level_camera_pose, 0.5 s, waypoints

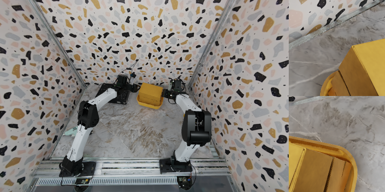R 189 631 555, -19 70 69, 96 29 -2, 52. L -48 631 637, 67 47 57, 72 -22 -66, 52. Camera 791, 1 77 64, 100 -2 0
R547658389481570569596529498052 L488658409567547557572478434052

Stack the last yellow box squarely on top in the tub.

R552658386489573568597523490052 L482658410561551561577480440052
